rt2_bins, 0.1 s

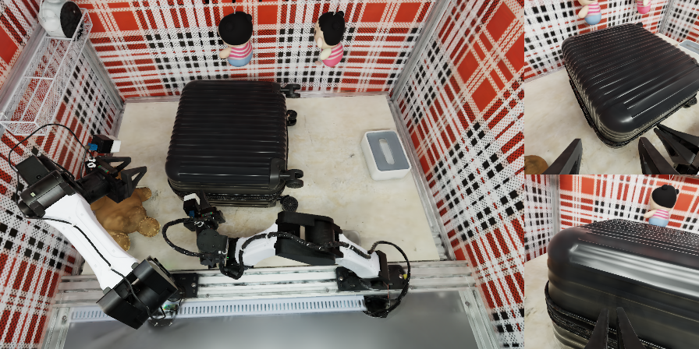R 220 182 163, 98 19 2, 19 -97 18, 10. L 228 318 316, 74 -52 -43, -57 -82 2, 49. Camera -166 17 930, 50 -1 -86, -4 -100 -1

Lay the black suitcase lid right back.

0 127 125 122 130 129 128 234 128 128 128 128 128 128 115
